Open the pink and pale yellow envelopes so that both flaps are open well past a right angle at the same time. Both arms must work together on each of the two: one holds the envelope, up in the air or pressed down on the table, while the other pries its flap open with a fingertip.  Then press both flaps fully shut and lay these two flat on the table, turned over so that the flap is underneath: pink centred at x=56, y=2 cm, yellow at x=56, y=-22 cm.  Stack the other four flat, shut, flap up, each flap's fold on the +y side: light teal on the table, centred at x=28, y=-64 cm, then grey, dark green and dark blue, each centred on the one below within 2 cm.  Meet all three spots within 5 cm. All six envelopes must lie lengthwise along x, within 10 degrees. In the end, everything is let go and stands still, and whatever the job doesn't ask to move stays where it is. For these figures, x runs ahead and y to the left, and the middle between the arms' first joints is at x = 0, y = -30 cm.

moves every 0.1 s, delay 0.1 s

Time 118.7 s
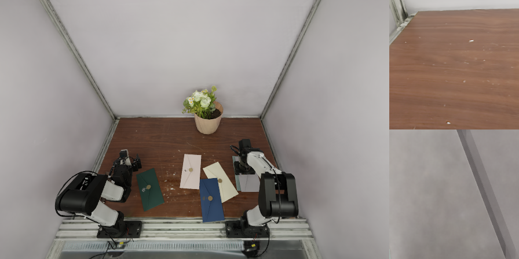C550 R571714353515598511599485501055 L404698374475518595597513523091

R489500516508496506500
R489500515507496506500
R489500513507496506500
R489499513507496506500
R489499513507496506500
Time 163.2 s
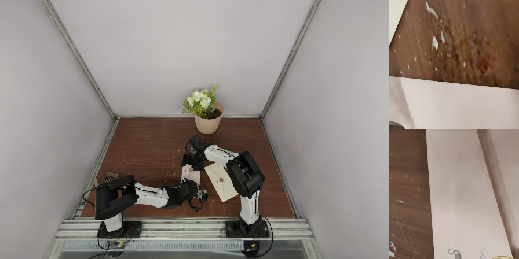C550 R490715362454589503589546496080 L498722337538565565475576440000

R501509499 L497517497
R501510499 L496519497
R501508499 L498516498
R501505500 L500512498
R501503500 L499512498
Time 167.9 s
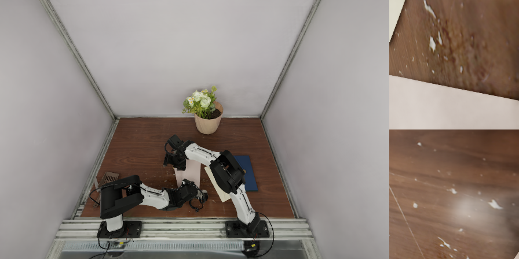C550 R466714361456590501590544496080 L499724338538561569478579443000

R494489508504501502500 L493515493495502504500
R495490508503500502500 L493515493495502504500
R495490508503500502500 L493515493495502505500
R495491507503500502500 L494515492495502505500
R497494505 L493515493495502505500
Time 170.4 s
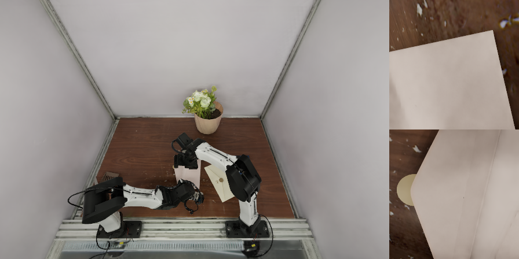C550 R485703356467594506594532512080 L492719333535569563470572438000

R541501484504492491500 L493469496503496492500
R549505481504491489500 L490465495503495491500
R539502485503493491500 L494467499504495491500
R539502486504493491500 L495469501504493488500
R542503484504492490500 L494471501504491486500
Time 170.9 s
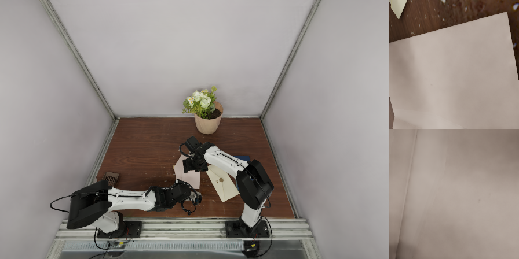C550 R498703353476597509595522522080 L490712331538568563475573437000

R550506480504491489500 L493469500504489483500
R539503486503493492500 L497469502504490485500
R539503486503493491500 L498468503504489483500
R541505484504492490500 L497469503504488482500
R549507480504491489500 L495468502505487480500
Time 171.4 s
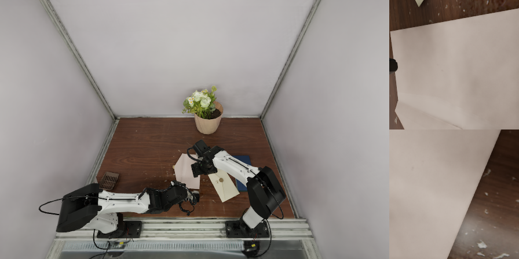C550 R512705348485598513594510532080 L487708329540563567490575435000

R538504484503493491500 L498470504505489483500
R537503487503492491500 L499468505505489482500
R540505485503492490500 L499466505505488480500
R549508480503491488500 L497464503505487478500
R538505484503493491500 L498466504505489481500
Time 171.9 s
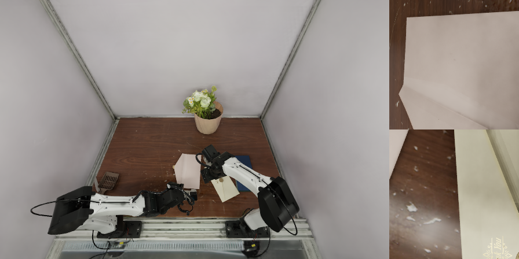C550 R525706344492598517592500539080 L486704328541558571504576435000

R523503489501495494500 L497464504505487478500
R511503492499497496500 L495461503505485475500
R508505492498498497500 L492458500505482471500
R508505492498499497500 L492454501505481468500
R507505492498500497500 L493462504505484474500
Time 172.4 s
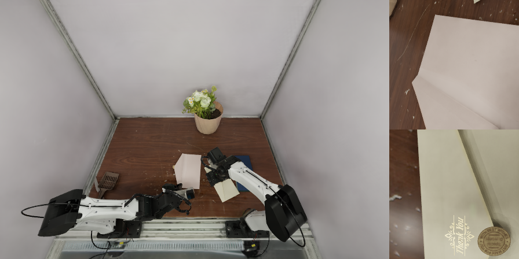C550 R531706342496598520590495544080 L485696326542549576527574438000

R506503493 L492464505504484476500
R504501495 L492466504504485478500
R503500496 L492465502504486477500
R502500497 L493469503504488481500
L492472504504489483500
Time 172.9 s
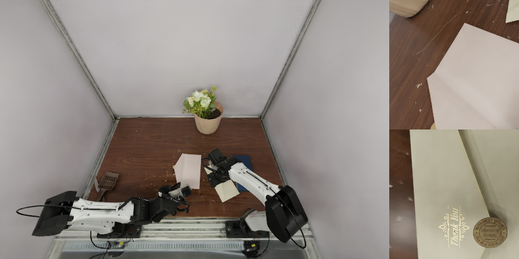C550 R532706341498598519589493544080 L483689326541539582549567444000

L492474504504489485500
L492473503504489484500
L491472502504489484500
L491471502504490484500
L492473503504491486500
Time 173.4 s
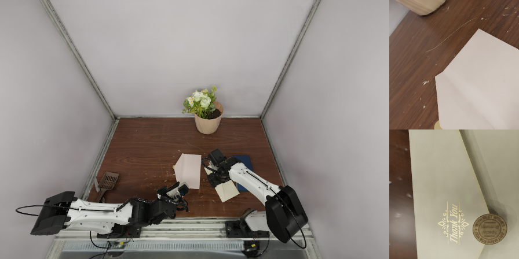C550 R532707340499598518589493544080 L482685326538534586561560449000

L493476504503492488500
L494479504503494491500
L495480504503495492500
L496480503504495492500
L496479504504495492500
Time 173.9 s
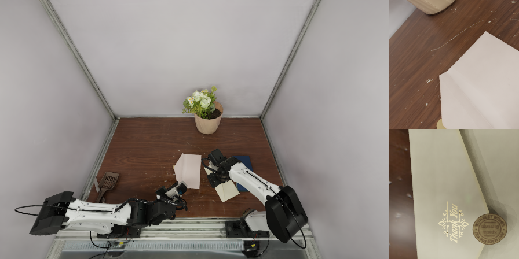C550 R532707340499598518589493544080 L481684326537532587565558451000

L497482503503496493500
L499486502502498495500
L501491501501499496500
L503494501
L503496500
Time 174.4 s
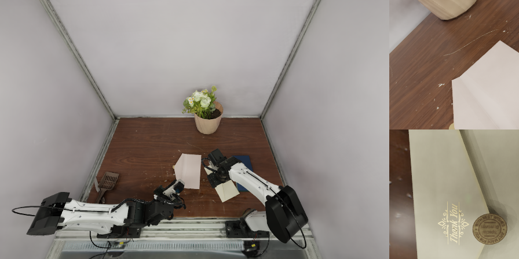C550 R532707340499598518589493544080 L480680327535528590570556456000

L503498500
hold
hold
hold
hold
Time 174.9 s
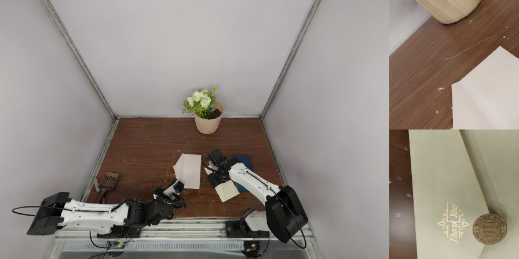C550 R532707340499598518589493544080 L480678327535527590571554456000

R499508503 L500501500491493480540
R499516505 L500501500483486460540
R499523508500499501500 L500502500476480443540
R498525511 L500502500474478437523
R497517511 L500503500479483451515
R494514510502498502500 L500503500480483453500
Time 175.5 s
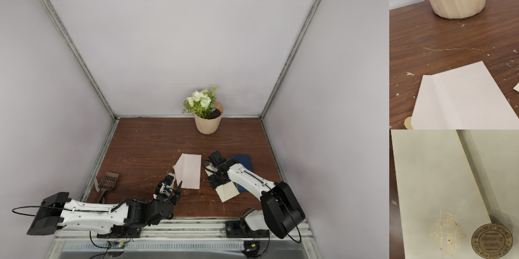C550 R534714341500599517590493543080 L479677328533527591594496467060

R494512509502498502500 L500503499481484455500
R495514507501498502500 L499503500482485457500
R496512505 L499505499486489468500
R497510504 L499505499487490471500
R496510504 L499505499487490472500
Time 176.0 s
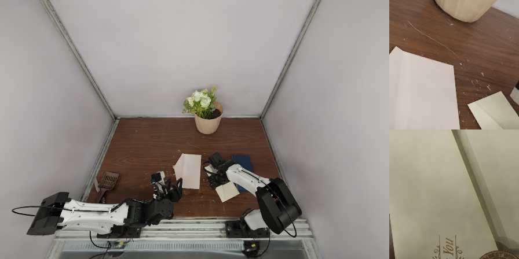C550 R533717342499598518590493543080 L478675329531529591585450486060

R497511503 L498505499487489470500
R497512502 L498505499486489469500
R497510502 L499506499488491475500
R496507503 L498505499492494484500
R496505503 L498505499496497493500
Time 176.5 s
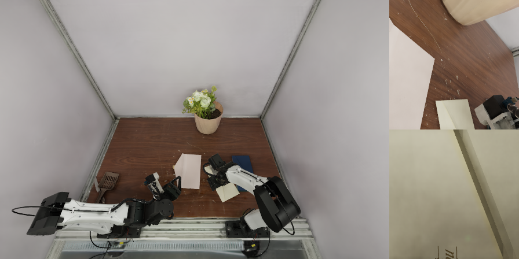C550 R534720342499598518590493543080 L477676329530530590562422506060

R496504503 L498506499498499498500
R497503502 L499505499
R497503502 L498506500
R497504501 L498506499
R497503501 L498506499500500503500
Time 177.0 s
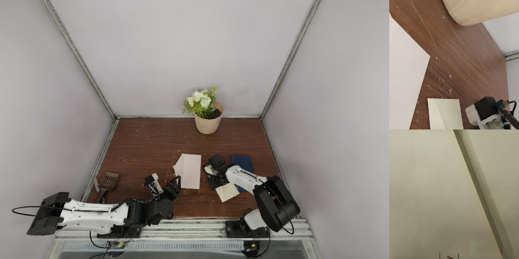C550 R533721342498598519590493543080 L477676329531530590556418509060

R498502501 L498506499500500503500
R499502501 L498506500500500503500
L498506500
L497505500
L497504500
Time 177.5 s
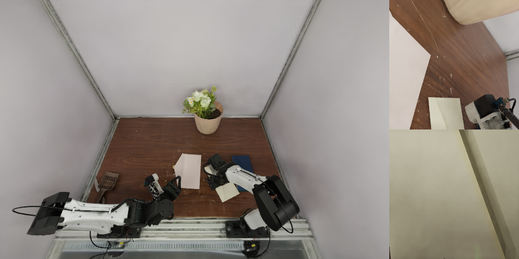C550 R533721342497598518589494545080 L477676329531531590557418509060

L498503500
L499501500
L499501500
hold
hold
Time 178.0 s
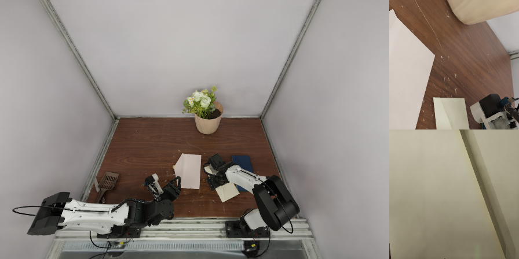C550 R533721342497598519589494545080 L477677329530531590558419509060

hold
R500501500500500499469
R500501500500500499469
R502501500500500498484
R503501500500500498494
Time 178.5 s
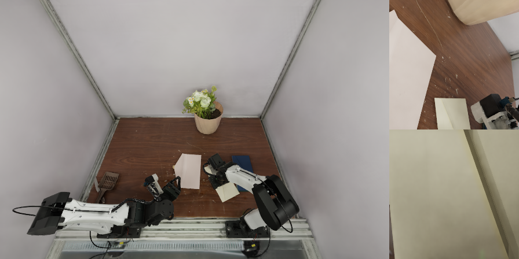C550 R532721343496598518589495545055 L476677329530531590558419509061

R503501500500500498494
R502501500500500498494
R502501500500500498504
R502501500
R503500500
R503501500
R503501500
R502500500
R502501500
R503501500
R499497499500501498506
R494494498 L500499501
R491485498
R489477497
R487466501499504501500
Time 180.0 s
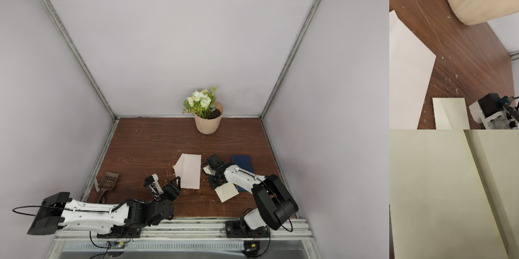C550 R530720342497598518588494546055 L476677329530531590558419509061

R485459503499507502500
R478459507497513505500
R472464508494518508500
R480477503493516507500
R478482502490518507500
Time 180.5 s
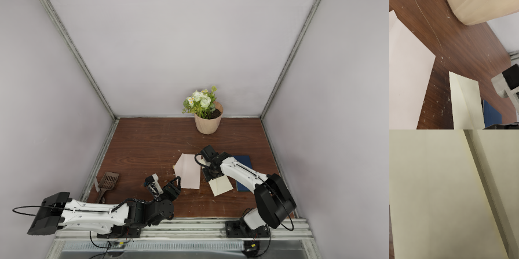C550 R521706348493598518593500536055 L477677329530531590558419509061

R474481503489520509500
R465475510490522511500
R462472512490524513500
R463472509489525513500
R463473509488525513500
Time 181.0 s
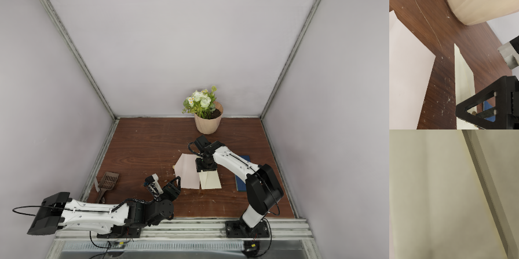C550 R511701354485598511598513514055 L477677329530531590558419509061

R463473508488525513500
R463473508488525513500
R463472508488526513500
R462472509488526513500
R462472509488525513500
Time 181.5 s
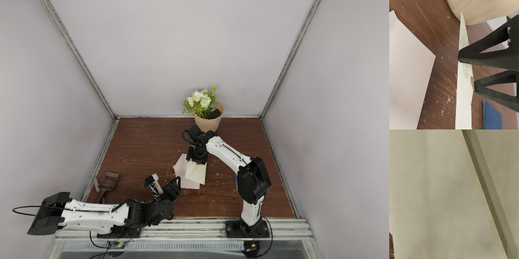C550 R498693361473596508594528484055 L477677329530531590558419509061

R463473509488524512500
R474480503490518509500
R485486498492512506500 L505503508
R495492493494507503500 L507506516
R496493494496504501500 L509508520
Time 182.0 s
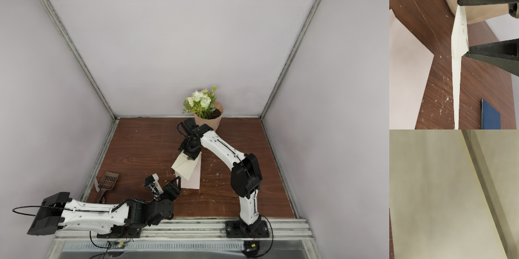C550 R488688365463593506585536461055 L477677330530531590558419508061

R497493496498502501500 L508509515
R497493496 L508508511
R497494497 L507506510
R498495497 L506507511
R499496499 L506508510
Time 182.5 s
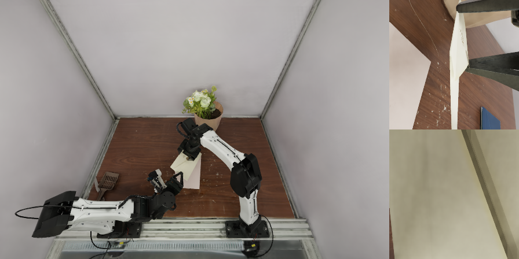C550 R488687364463593505583535457055 L479678336530531590557419509061

R500497500 L506508509
R500498500 L505507509
R500498501 L505506510
L504505509
L503504506
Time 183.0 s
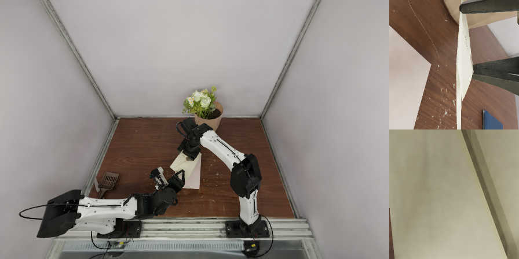C550 R487686363463593504583535457055 L481680339530531590558419509061

L503503503
L502503502
L502503502
L501504502
L501503502
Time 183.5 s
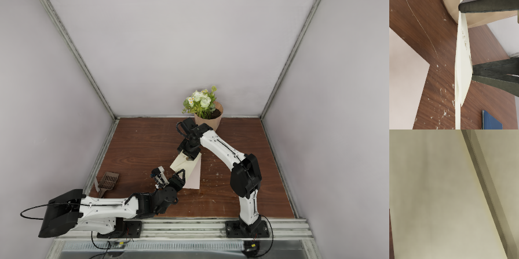C550 R487686363463593504583536457055 L481681340531531590558419508061

hold
hold
hold
hold
L500500500500500500460
L500500500500500500460
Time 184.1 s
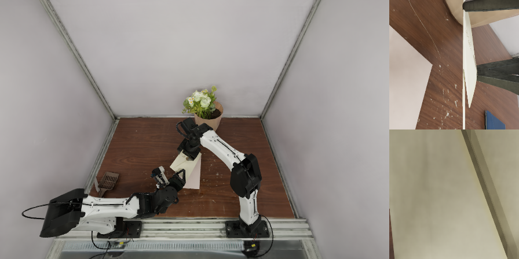C550 R487686363463593504583536457055 L481681340530532590558419509051

L500499500500500500467
L500500500500500500487
L500499500500500500493
hold
hold
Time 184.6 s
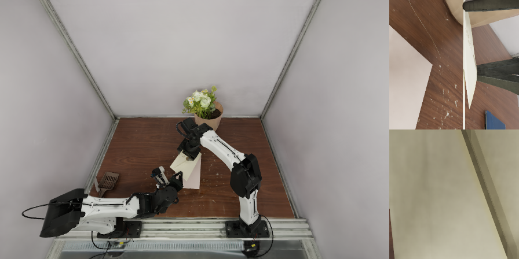C550 R487686363463593504583536457055 L481681340530532590558419509008

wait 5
R500499500500500500526 L500500500500500500491
R500499500500500500526 L500500500500500500491
R506490498500501503515
R513483497500501504500
R512484495500500504500
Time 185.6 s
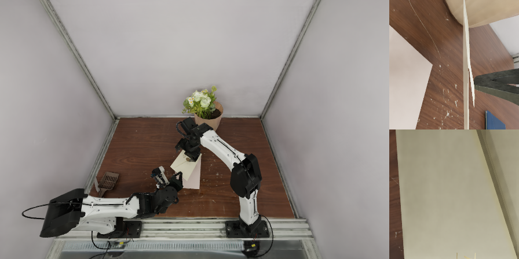C550 R487684364461592506582538457080 L481681340530532590558419509001

R514487494501501510500
R514494491500501516500
R513498492500501522500
R508492499503501526500
R501488502505501528500
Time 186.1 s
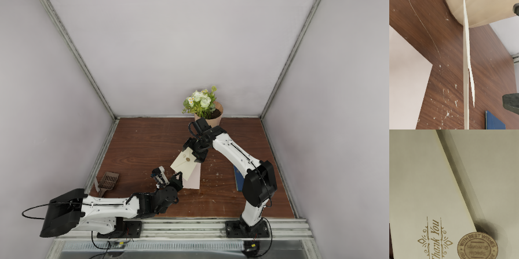C550 R495681361448585508574549454080 L481681340530532590558419509001

R497488503505500526500
R495488503505500523500
R496489503504499522500
R498489501504500521500
R500489501504500521500
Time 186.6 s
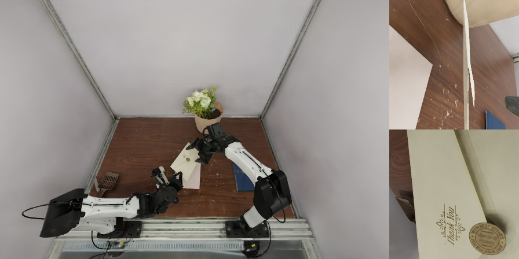C550 R497679361428568514557569455080 L481681340530532590558419509001

R498490501503500517500
R496491501503499512500
R495493501502498507500
R496496499501498505500
R498499499500499503500
